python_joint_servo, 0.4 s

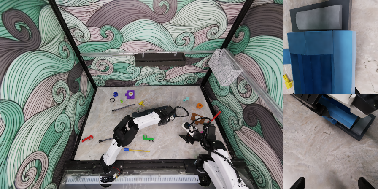R joints -5 38 17 -29 -39 -44, 204 -217 100, 56 58 -59, 77 -63 10, 70. L joints -56 124 96 -38 -23 30, 336 -76 66, 53 -9 -85, -84 -18 -51, 61. Camera -114 61 905, 64 1 -77, -1 -100 -2
right.servo_j([-0.083, 0.670, 0.304, -0.510, -0.681, -0.760])
right.gripper.move(0.070)
left.servo_j([-0.969, 2.171, 1.672, -0.659, -0.403, 0.528])
left.gripper.move(0.061)

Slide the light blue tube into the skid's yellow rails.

left.servo_j([-0.972, 2.156, 1.692, -0.641, -0.375, 0.535])
left.gripper.move(0.020)
